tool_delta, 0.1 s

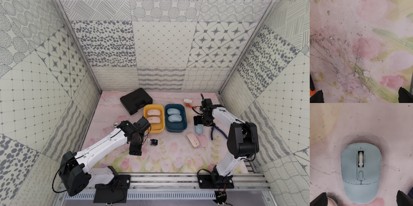R 348 821 462, 1 99 14, 100 0 -7, 85. L -88 746 279, 9 99 10, -9 11 -99, 92. Camera 883, 1 78 63, 100 -1 0

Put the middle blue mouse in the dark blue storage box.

R500500502500500500499 L500500500500500500501
